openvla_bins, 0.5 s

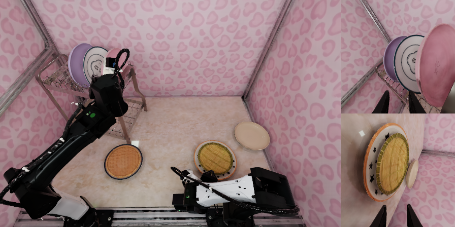R 179 277 769, 41 -27 87, 21 -90 -37, 26. L -268 -130 633, -57 -61 54, 72 -6 69, 29. Camera 873, -1 -64 -77

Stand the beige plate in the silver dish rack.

128 128 128 128 128 128 72 125 134 123 129 131 133 81
